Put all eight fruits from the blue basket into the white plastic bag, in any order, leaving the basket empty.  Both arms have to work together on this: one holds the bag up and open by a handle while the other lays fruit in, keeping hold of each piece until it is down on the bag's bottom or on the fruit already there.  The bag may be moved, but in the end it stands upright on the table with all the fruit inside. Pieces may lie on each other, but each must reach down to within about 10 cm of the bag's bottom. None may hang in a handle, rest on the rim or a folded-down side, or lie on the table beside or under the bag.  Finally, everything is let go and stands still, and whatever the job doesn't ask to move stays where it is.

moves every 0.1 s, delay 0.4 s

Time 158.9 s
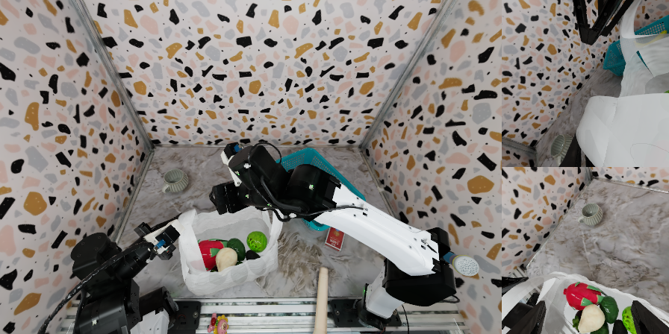C550 R490614330441566547578530555082 L460624314554517583563558448006

R555457526512505498500
R554460522511504497500
R554465519511503496500
R554470517510503496500
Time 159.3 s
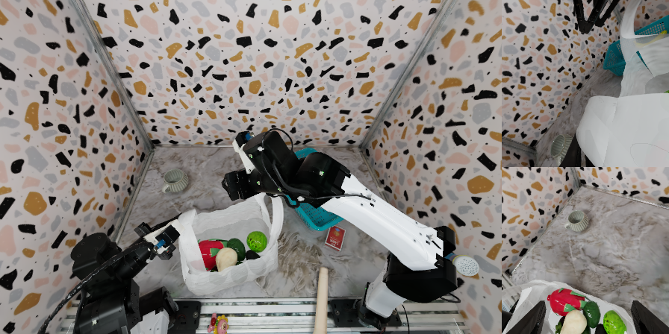C550 R498613339446567551581523554082 L460624314554517583563558448006

R553474515509502495500
R552481513507502494500
R550486513506502493500
R549490511506503493500
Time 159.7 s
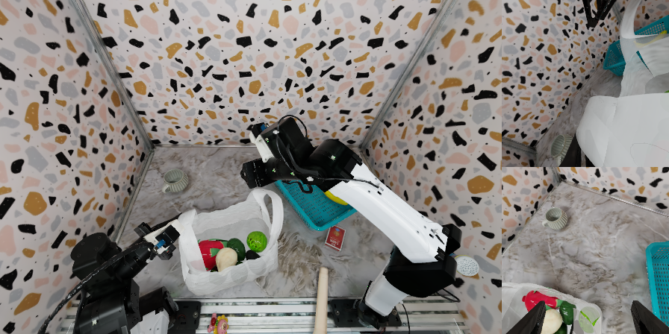C550 R510615347455572553584515552082 L460624314554517583563558448006

R549491510505502493500
R548491509505502493500
R547489510506502493500
R546491508505502492500
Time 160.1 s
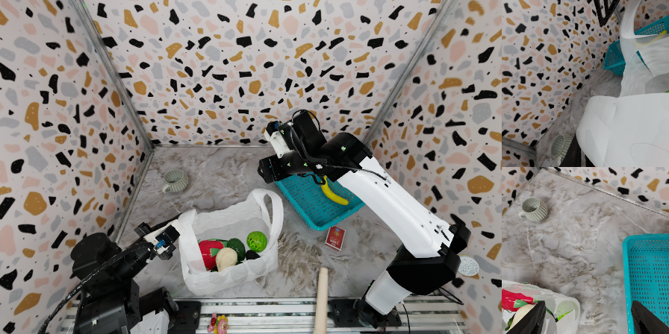C550 R522621353464578551587508549082 L460624314554517583563558448006

R546493507505502492500
R545494508505502491500
R545496508504502491500
R544496508504502491500
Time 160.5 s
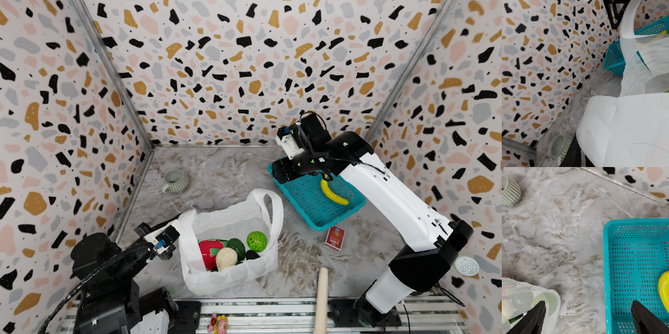C550 R534630357474585546588502547082 L460624314554517583563558448006

R545499509503502490500
R545502509502502489500
R544504510502502488500
R544508510501502487500
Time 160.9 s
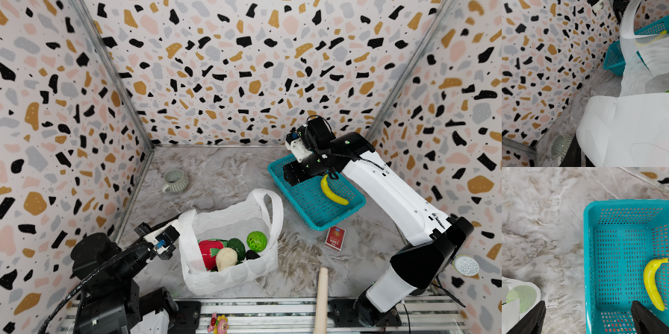C550 R545638360482589542589497545082 L460624314554517583562558448006

R544512511499502486500
R544512512499502486500
R544511512500502486500
R544512510500502486500
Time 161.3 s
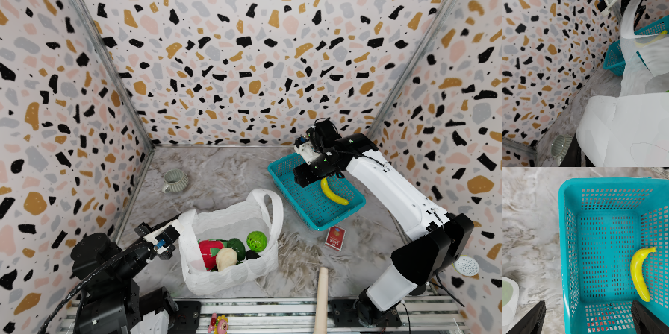C550 R556646362491593536589491544082 L460624314554517583563558448006

R543511512500502487500
R542511514501502487500
R540510516502501488500
R536508515503501490500
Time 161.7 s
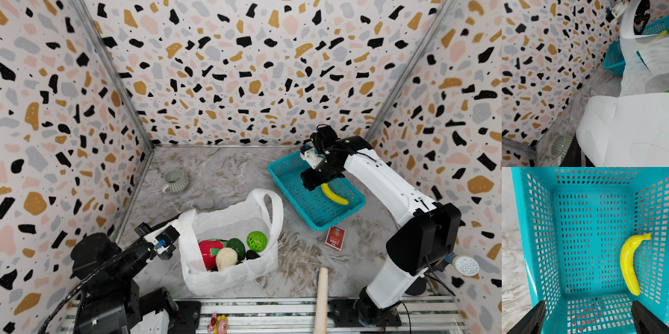C550 R567657364502596527589486543082 L460624314554517583563558448006

R532503515504500491500
R528498514505500492500
R522491512506500493500
R519490511506500494500
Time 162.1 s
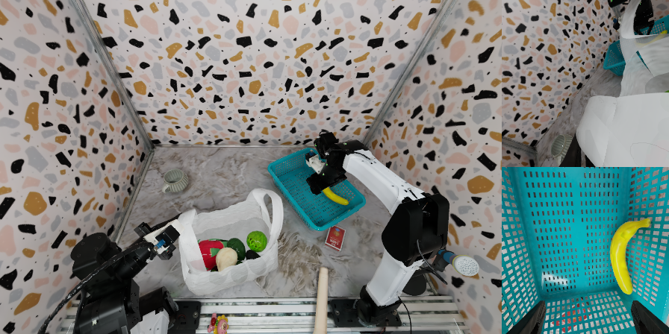C550 R576667366511598520588482543082 L460624314554517583563558448006

R519489510506500494500
R519491510506500494500
R519491509506500494500
R519490510506500495500
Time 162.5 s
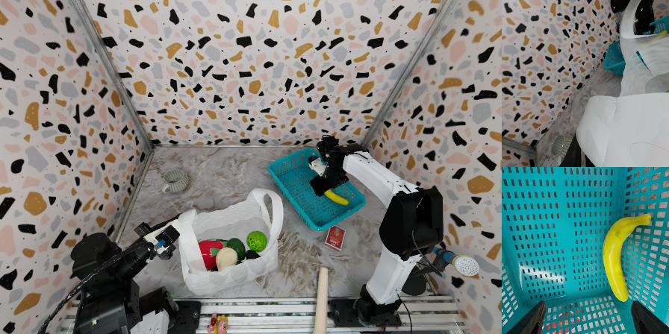C550 R580672368513597519588480543082 L460624315554517583563558448006

R518488510506501495500
R518488510506501495500
R517488509505501495500
R515486508505500495500
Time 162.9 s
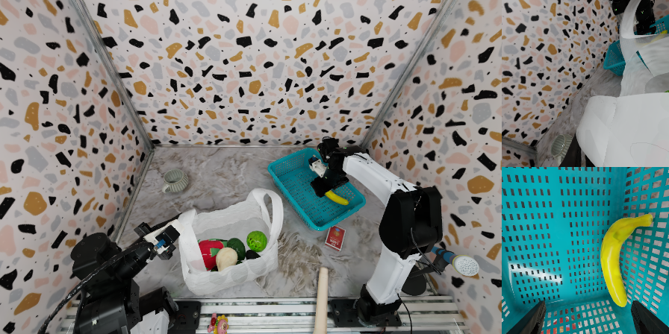C550 R582675368514597518587479544082 L460624315554517583563558448006

R514484507505500495500
R513481507506500495500
R513481506506501495500
R513481506506501495500
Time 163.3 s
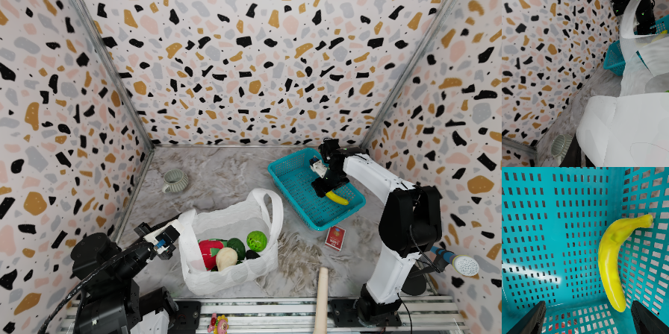C550 R583677369514597518587479544082 L460624315554517583563558448006

R513481506506501495500
R511481506505501496500
R508482505505500498500
R504483504505500499500
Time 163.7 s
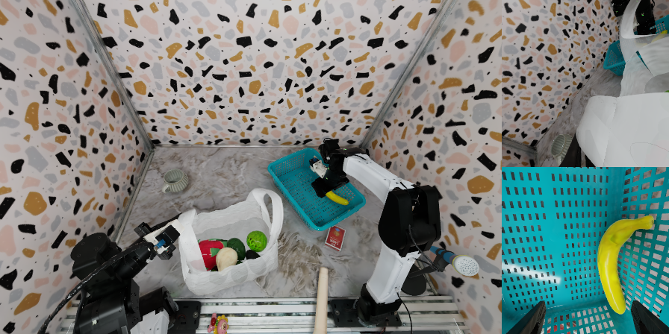C550 R584677370515597518587478544082 L460624315554517583563558448006

R501485504504500500500
R499490503
R499497501
R499502498
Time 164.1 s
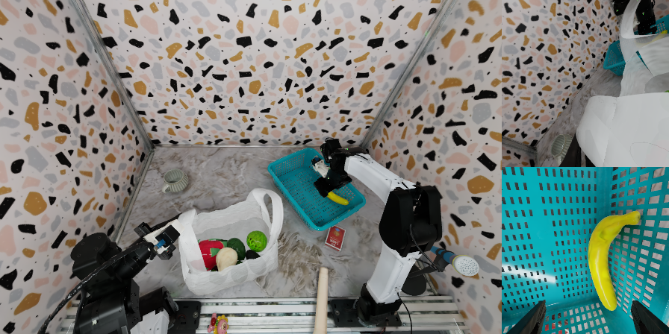C550 R587675370519596520587474543082 L460624315554517583563558448006

R499503497
R499502498
R499502498
R499502499
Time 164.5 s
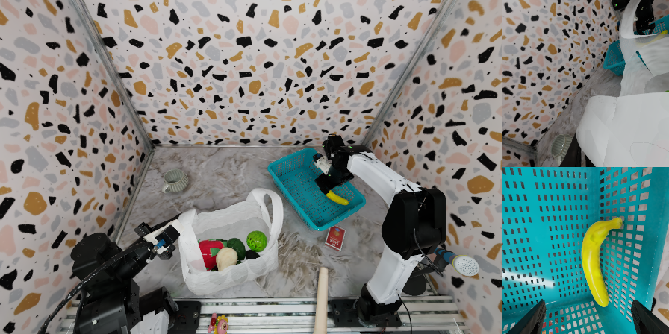C550 R587672372519595524587473542082 L460624315553517583563558448006

R499502499
R499502500
R499502500
R499502500
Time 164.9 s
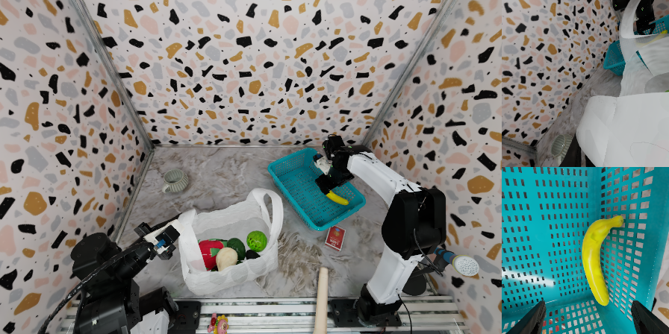C550 R587672371519595523587473542082 L460624315553517583563558448006

R499502500
R502515503497500500460
R506527506494500499460
R508539509492500498478
R509545512492500498500
R507532511496500499500
R506525512499499499500
